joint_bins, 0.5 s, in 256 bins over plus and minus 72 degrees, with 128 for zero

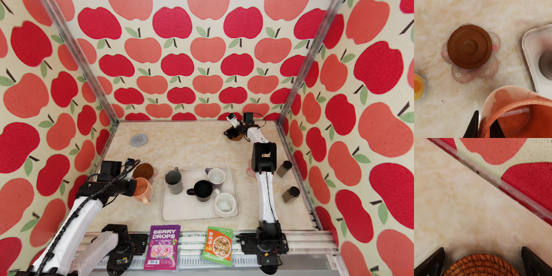R joints 0 156 132 -24 -33 -31, 654 -214 13, 56 54 -63, 69 -72 0, 92. L joints -3 49 41 -53 3 9, 216 281 123, 48 -9 -87, -22 -98 -2, 13. Camera -126 -50 868, 64 -1 -77, -1 -100 1

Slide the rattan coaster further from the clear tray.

126 123 119 131 126 125 254 141 152 140 138 131 132 0
